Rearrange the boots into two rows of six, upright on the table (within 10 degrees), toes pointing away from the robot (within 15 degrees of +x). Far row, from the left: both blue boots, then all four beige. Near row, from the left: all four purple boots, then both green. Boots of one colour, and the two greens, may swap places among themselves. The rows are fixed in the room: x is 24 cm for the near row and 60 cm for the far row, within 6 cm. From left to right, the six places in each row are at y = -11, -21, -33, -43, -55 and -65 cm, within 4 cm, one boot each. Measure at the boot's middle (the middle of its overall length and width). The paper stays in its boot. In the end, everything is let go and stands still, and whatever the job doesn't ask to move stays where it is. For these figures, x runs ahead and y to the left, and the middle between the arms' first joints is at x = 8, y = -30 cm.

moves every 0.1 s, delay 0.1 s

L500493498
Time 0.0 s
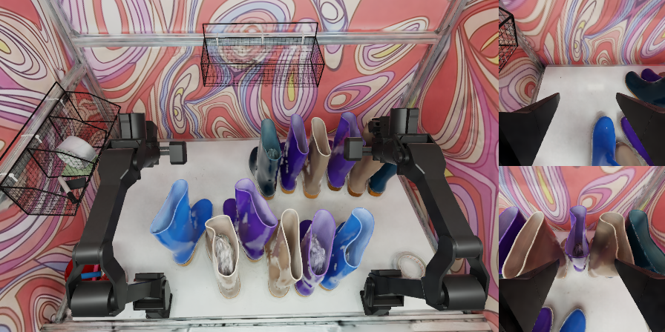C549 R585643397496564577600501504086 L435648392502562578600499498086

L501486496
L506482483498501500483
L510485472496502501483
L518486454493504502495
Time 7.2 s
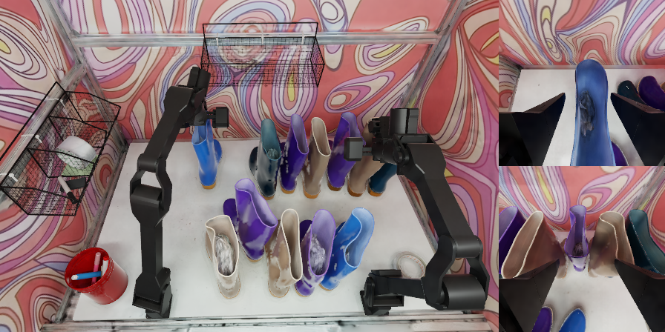C549 R585643397497564576600501504086 L461655428498579561600502501069

hold
hold
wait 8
L500493499501500500500
L501488497502500500500
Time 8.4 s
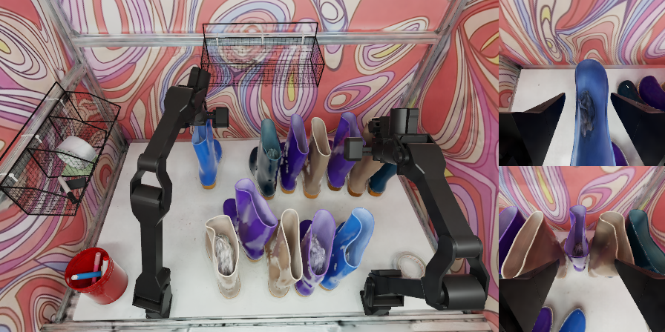C549 R585643397497564576600501504086 L461655428498579561600502501069

L501478495505500500500
L500472493507500500500
L504467486508500498507
L510465478508500497507
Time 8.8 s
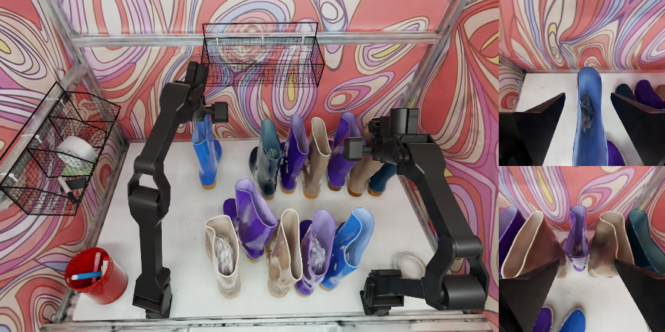C549 R585643397497564576600501504086 L461646426498575566600501501070

L519467464505500494505
L526470453503500492500
L530476444500500491500
L532483442498500491500
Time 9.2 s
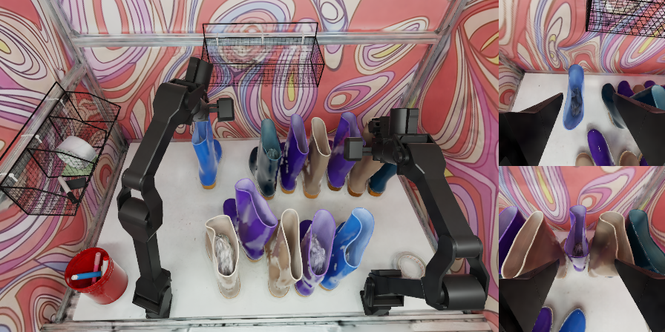C549 R585643397497564576600501504086 L469632411504570571600493501076

L534491441496500491500
L535496440495501491500
L535503440494500493500
L535508441493500494500
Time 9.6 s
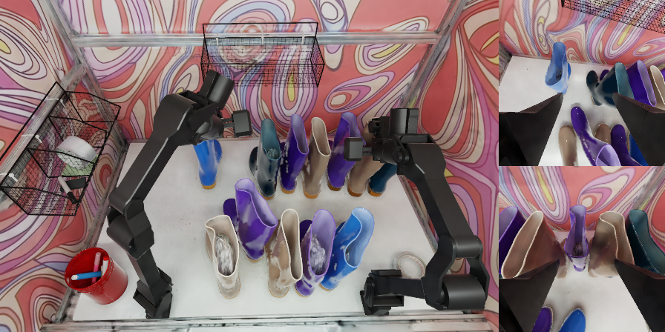C549 R585643397497564576600501504086 L483628387513572568598482501076

L531518449492499497500
L526524456491498500500
L518530471492496504500
L513531481493496506500
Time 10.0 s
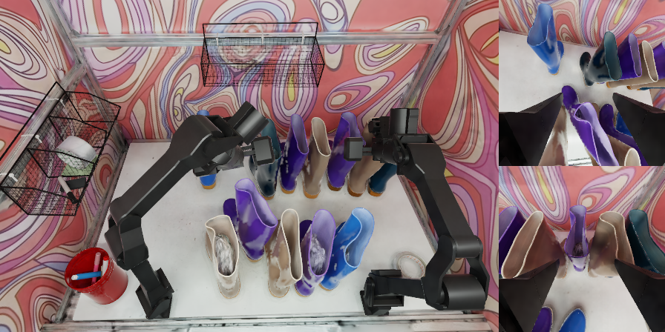C549 R585643397497564576600501504086 L495635367513579561598480505076

L506525491495496506500
L503518496496497505500
L500509499498498502500
L500503499
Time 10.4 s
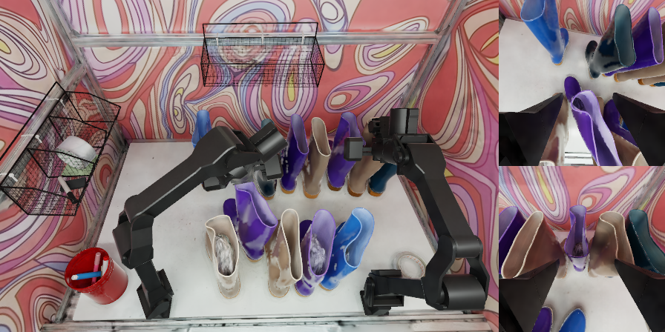C549 R585643397497564576600501504086 L497643363505583556599487511076

hold
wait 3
L499504499499500501500
L498508499498499502500
L498515500497498504500
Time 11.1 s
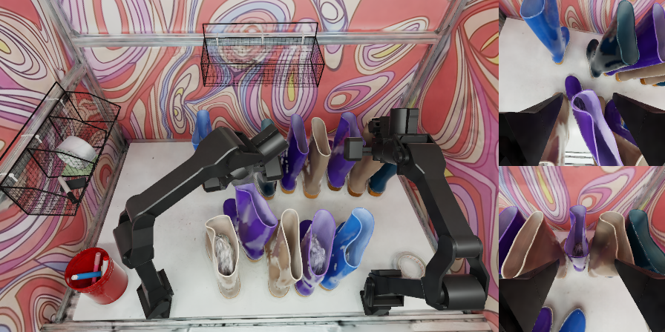C549 R585643397497564576600501504086 L497645363503583555599489511076

L499518501496497504500
L499521501495497505500
L499520502496496505500
L499519502496497504500
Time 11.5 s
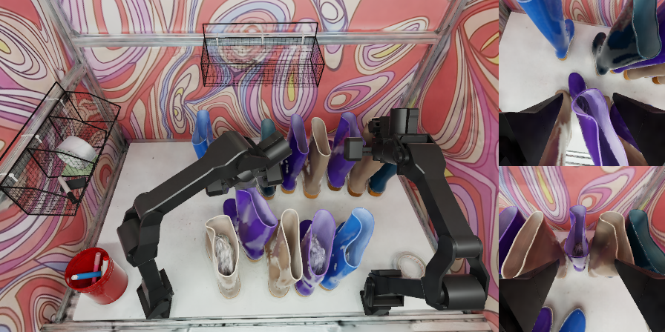C549 R585643397497564576600501504086 L496651363496586551599495516076

L500519502496498504500
L500515502497499502500
L500511502
L500505500499500500460
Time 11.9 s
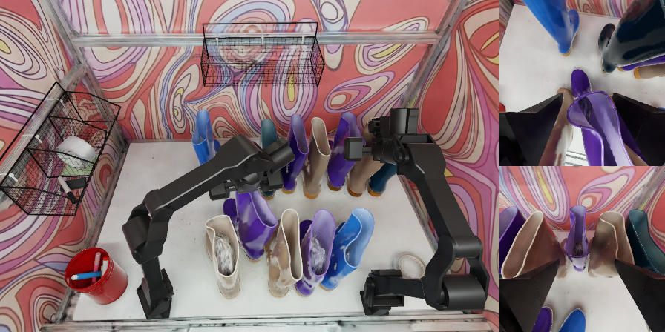C549 R585643397497564576600501504086 L496658364490588547598501519076

L500501500499500500460
L500500500499500500460
L500500500500500500460
L501499500500500499460
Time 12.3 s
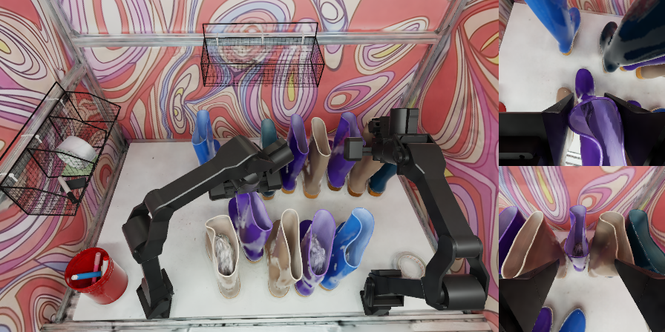C549 R585643397497564576600501504086 L495659364490588546598501519041

L501500499500500499460
L501500500500500499460
L501496500
L500492501502500500490
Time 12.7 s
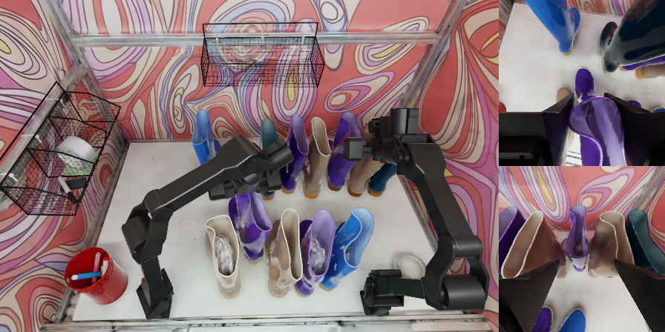C549 R585643397497564576600501504086 L495659364490588546598501519041

L501489500503501499490
L499488500503501499462
L498491501502500499463
L499496501501500500463
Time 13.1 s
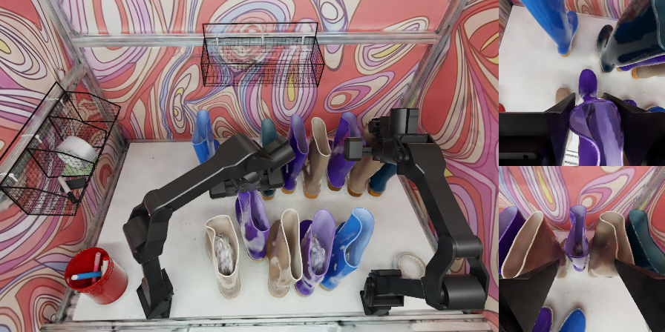C549 R585643397497564576600501504086 L496656364492588548598499518038

L499498501501500500463
L499498500
hold
L499498500
hold
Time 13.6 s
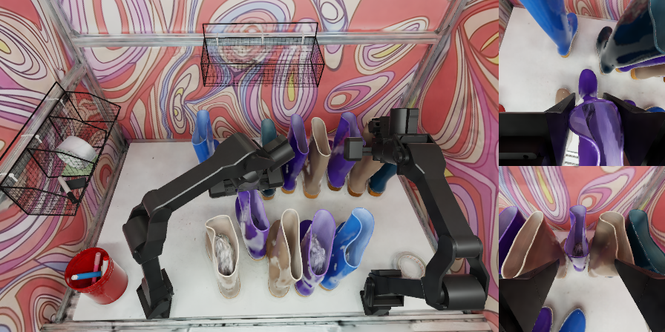C549 R585643397497564576600501504086 L496655364492587548598499518038

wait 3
L499498503500501501490
L498496506500503501490
L497491510501507501490
L495489513501509501490
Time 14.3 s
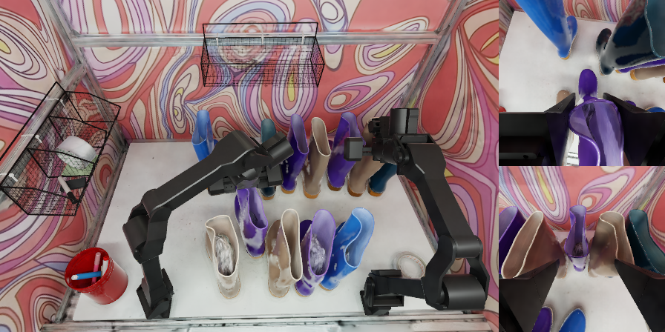C549 R585643397497564576600501504086 L495654366492587549599500515038

L494485518502510501490
L492481522502511502490
L490479532503512503490
L487478540504513503490
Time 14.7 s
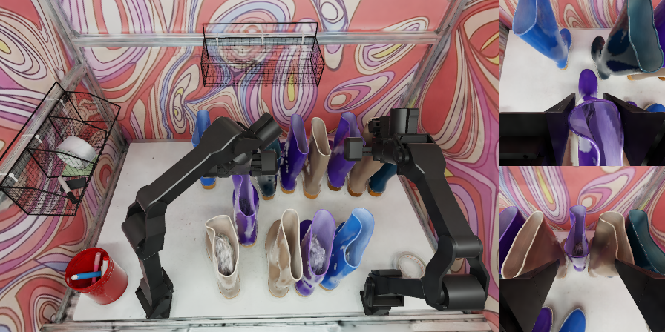C549 R585643397497564576600501504086 L492648374498586551600502501038

L485482539503514504490
L485486534501516504490
L483492522499517505490
L481497512497519505490
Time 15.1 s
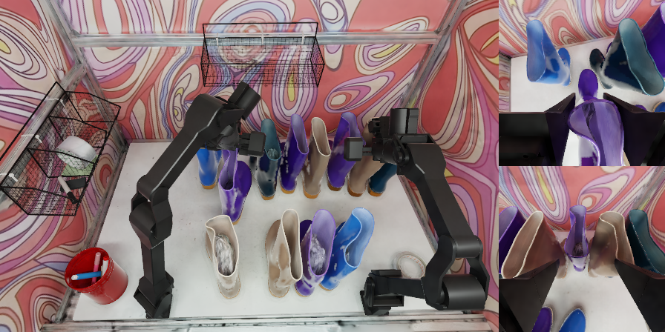C549 R585643397497564576600501504086 L486641389505585552598506480038

L474500500496520505490
L469503491496521504490
L460505480496520502490
L453506473497519501490
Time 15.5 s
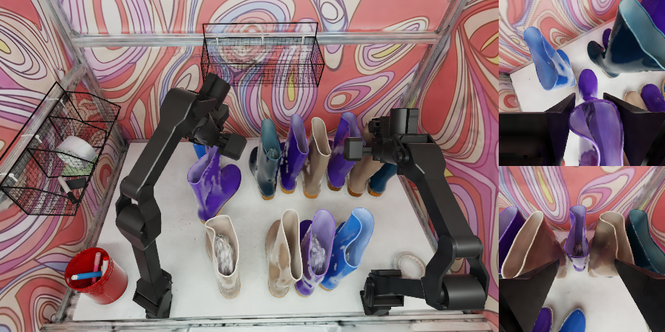C549 R585643397497564576600501504086 L474642388514588545588509454038

L452505474498512500490
L454503478498504500490
L457502489498495501490
L460502496499490501490
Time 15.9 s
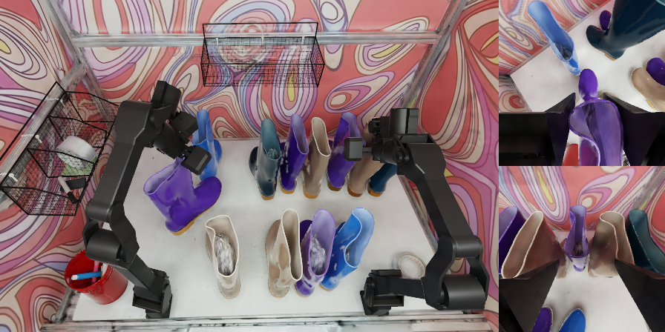C549 R585643397497564576600501504086 L455643379520590539582507443038

L465504508499484501490
L468506517500481501490
L472510528501479501490
L475514534501479500490
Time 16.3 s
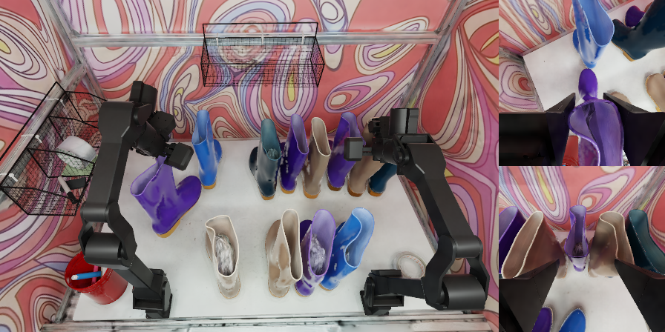C549 R585643397497564576600501504086 L442644381511590542591508460038

L481518530501483499490
L487519523501488499490
L494516514501494500490
L497514508501497500490
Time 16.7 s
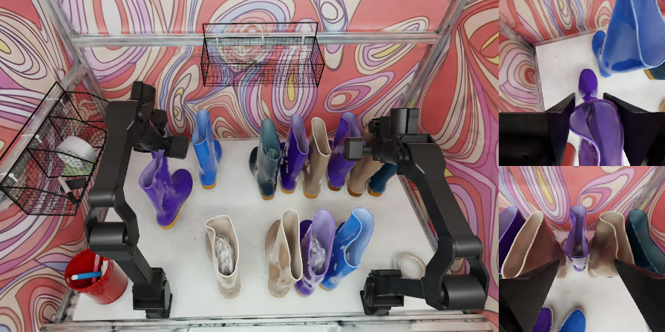C549 R585643397497564576600501504086 L434651393500590544598508483038

L499507503
L500502501
hold
hold
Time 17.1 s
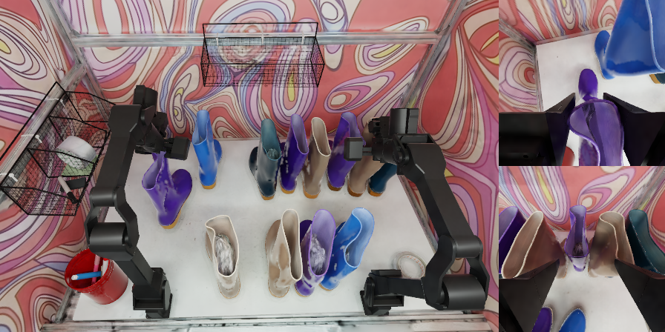C549 R585643397497564576600501504086 L434654395499589545599509485038

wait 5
L501497500
L500494500
L500498501
L501503501500499500490
L500512501
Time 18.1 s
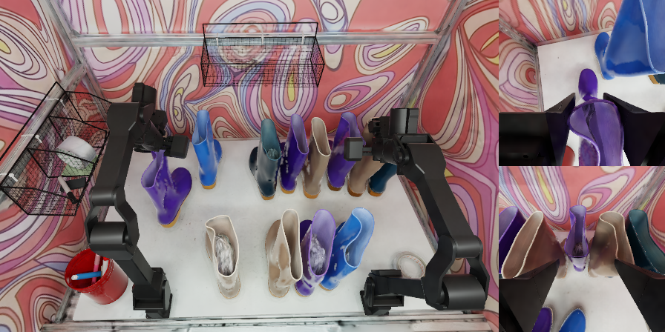C549 R585643397497564576600501504086 L434653395499589546599509486038

L500517501
L499516500
L500511500
L500506500500500500540
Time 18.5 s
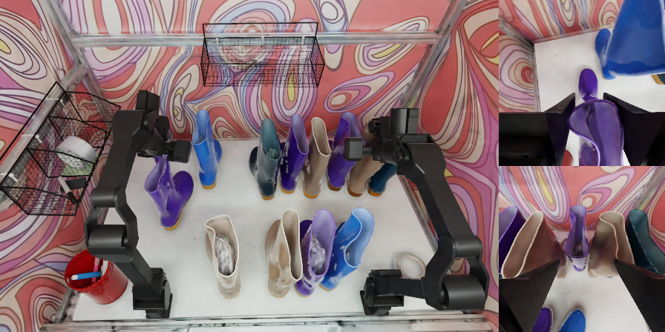C549 R585643397497564576600501504086 L434658395499589545599508486038

L500502501500500500540
L499501500500500500537
L499501499500500500516
L500502499
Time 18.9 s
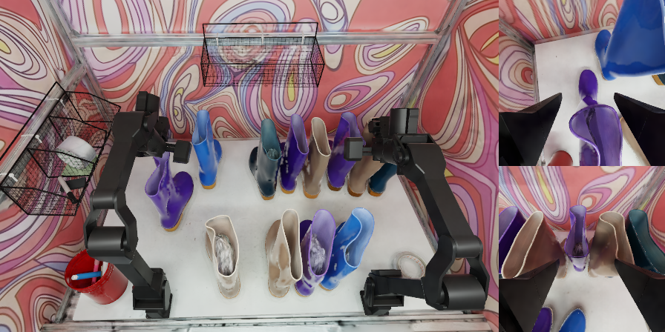C549 R585643397497564576600501504086 L434658395499588547599509486079

L501504500
hold
hold
hold
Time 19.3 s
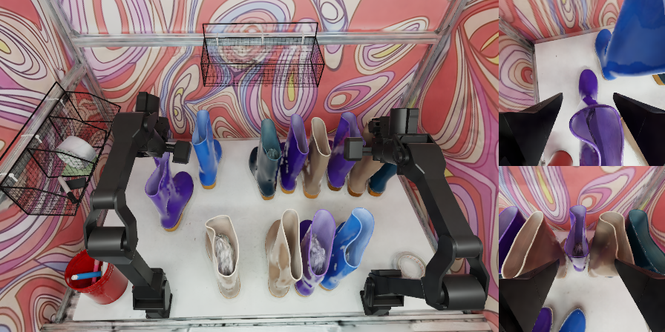C549 R585643397497564576600501504086 L434659395499589546599508486077

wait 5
R500494498 L500493499
R500488496 L501487497
R494482489499500501460 L502476496
R486480483498499503460 L503472496
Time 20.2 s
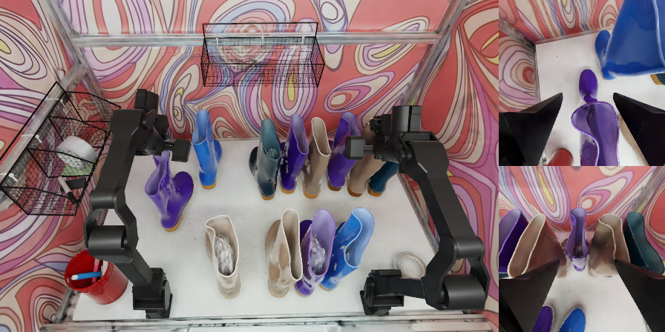C549 R585640396496564576600501504078 L434655395499589546599508486077

R472480471496498506460 L502469494501499499509
R463482462495498508474 L501468491502499499509
R455485455494496509495 L499468480509496497505
R452487453493494509500 L497468469515494495500
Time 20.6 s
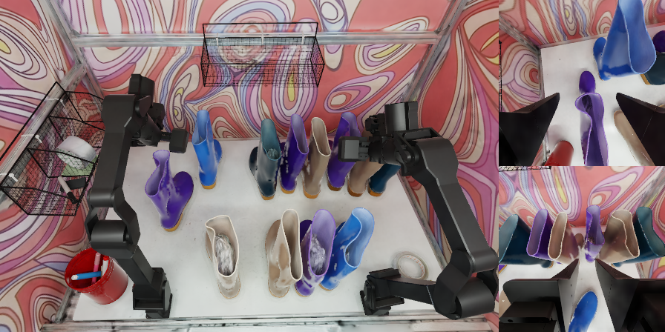C549 R573632383489568572599509507024 L435643391499587549599508488087

R450489452492493509500 L494474465519492494500
R451492453492492509500 L494478467520492494500
R453495455492491507500 L496487476515495495500
R454496456493491506500 L497492484510497496500
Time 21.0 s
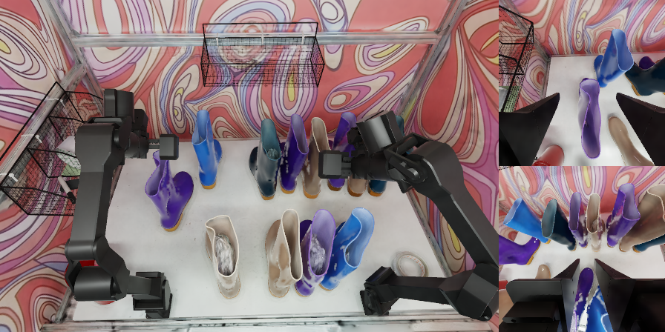C549 R553628364473573563596522516022 L433634379499573569600502499087

R453500456493492504500 L499497492505499498500
R453502457493492504500 L499498497
R454508459493495501500
R455513460493496499500
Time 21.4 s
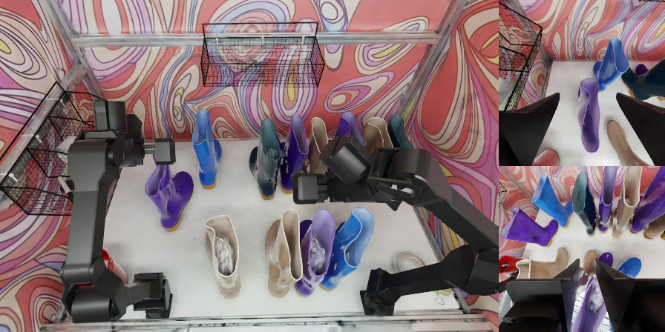C549 R533628347463577552593529524022 L433632376500568573600499501087

R465519470495500495500
R474523480496503493500
R485520490498504494500
R492515496499503495500
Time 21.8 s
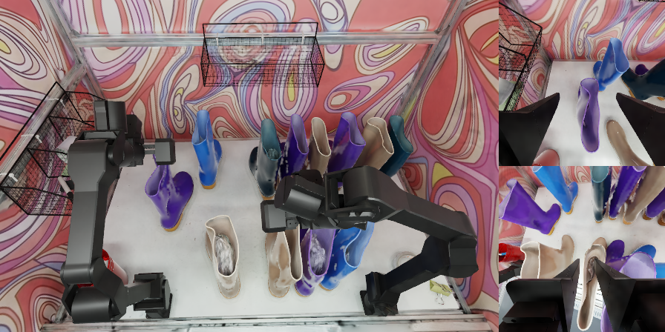C549 R520637336468583547595524522022 L433632376500568573600499501087

R498508500499502497500
R499503500
hold
hold
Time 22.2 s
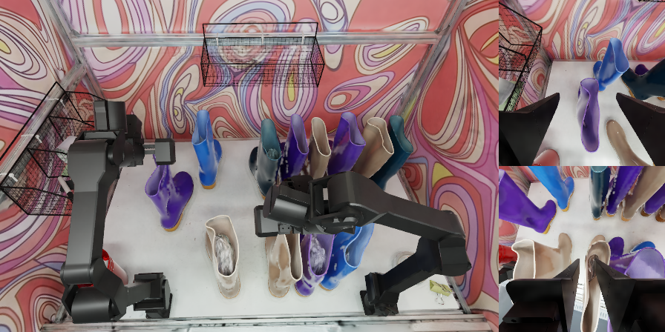C549 R519639335473584547596520520022 L433632376500568573600499501087

hold
R498503499
R496507499500501498500
R496513501499502496500
R496517502499503494500
R498519503499503493500
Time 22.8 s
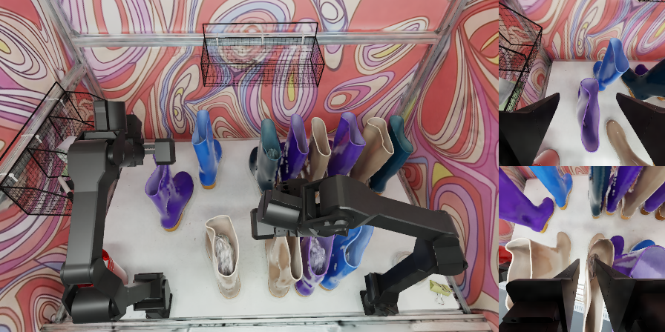C549 R517643335476585546597517518022 L433632376500568573600499501087

R498519502498503494500
R499515502498502496500
R499511501
R499505500499500500478
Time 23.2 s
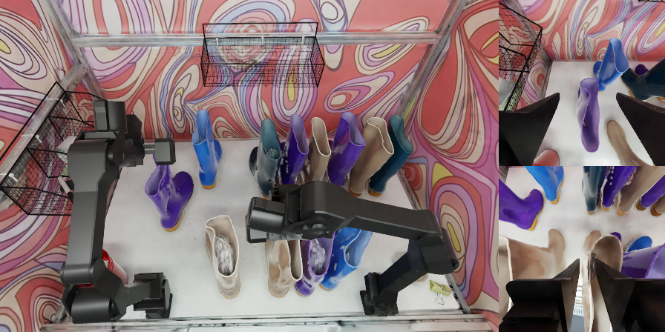C549 R516650336484588545598510514022 L433632376500568573600499501087

R500501500499500500478
R500499501500500500491
hold
hold
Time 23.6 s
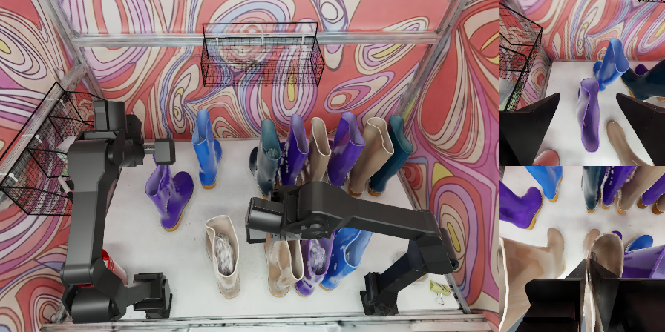C549 R516651336485589544598510514003 L433632376500568573600499501087

hold
R499496500
R500493501501499501497
R499490501502499502498
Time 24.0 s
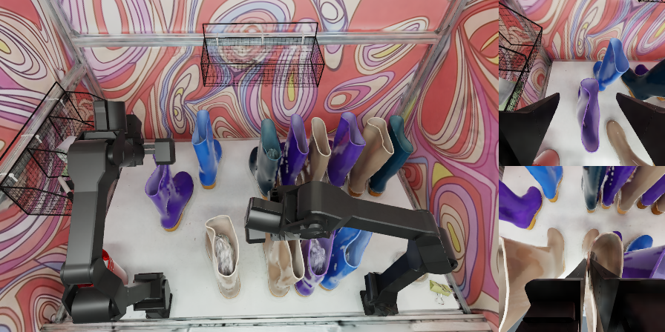C549 R516651336485588544598510514003 L433632376500568573600499501087

R500489501502499502498
R501492501
R501496501
hold
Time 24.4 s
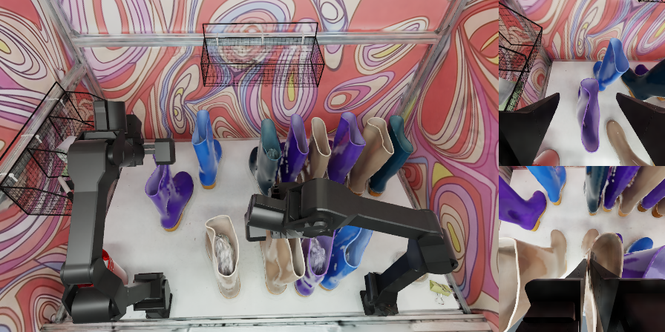C549 R516648336483588545598512516003 L433632376500568573600499501087

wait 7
R496498499500497500498
R493496500500495500498
R486495500499490499498
R481494500499487499498
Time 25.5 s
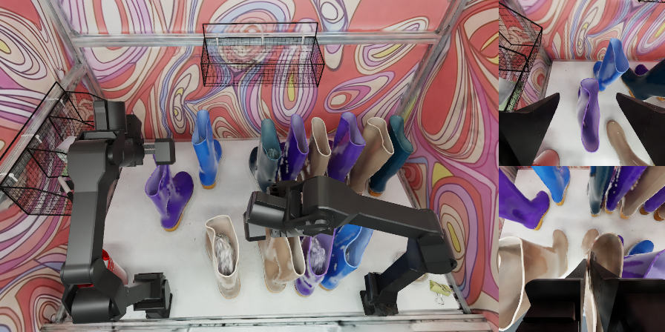C549 R514646337480587544597512521003 L433632376500568573600499501087

R477497499499487497498
R476500498499489495498
R481507498500493495498
R487513498500496496498
